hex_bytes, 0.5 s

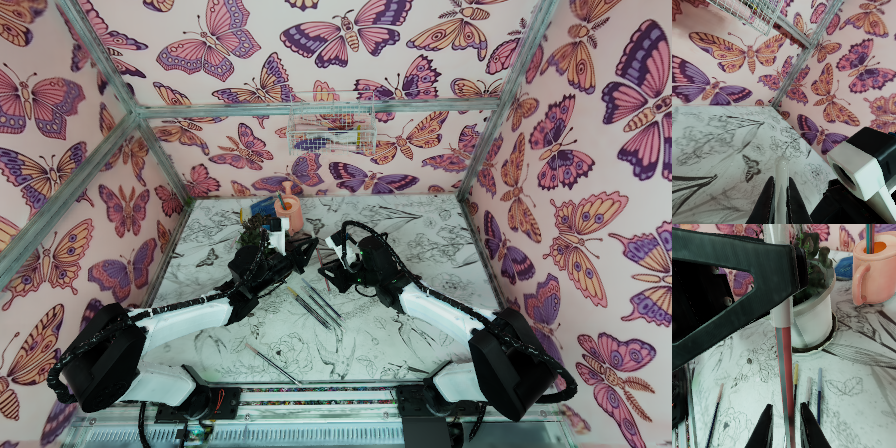R -46 676 405, -82 42 38, 54 36 77, 21. L -72 606 448, 74 2 67, 59 -51 -63, 8. Camera 864, -2 77 64, 100 2 0

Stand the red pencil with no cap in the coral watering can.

93E7EC81B80880680CC3D8037FB7FD800800800FFF
